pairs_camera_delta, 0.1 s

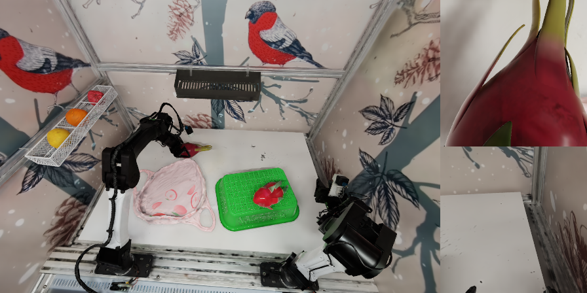R 455 156 761, 12 -62 77, 99 11 -7, 44. L -180 23 914, 56 46 69, 43 55 -72, 80. Camera 814, 0 -64 -77

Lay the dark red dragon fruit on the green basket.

R: position x=+0 y=+0 z=+0 rotation rx=+0.0 ry=+0.0 rz=-0.1 grip=+1 | L: position x=+61 y=+4 z=-70 rotation rx=+1.9 ry=+1.4 rz=-1.8 grip=-41
